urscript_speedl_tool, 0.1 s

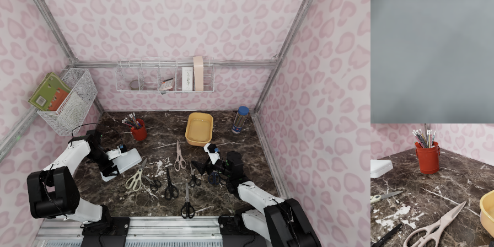R 62 716 388, -79 20 57, 60 10 79, 89. L -374 789 363, 24 97 2, 56 -13 -82, 82. Camera 885, -1 77 64, 100 1 0

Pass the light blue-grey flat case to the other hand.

speedl(in_tool([-0.022, -0.049, 0.048, 0.25, 0.12, 0.01]), a=5) # right
rq_move(0) # right
speedl(in_tool([0.083, 0.008, 0.013, -0.10, 0.06, 0.36]), a=5) # left
rq_move(135) # left
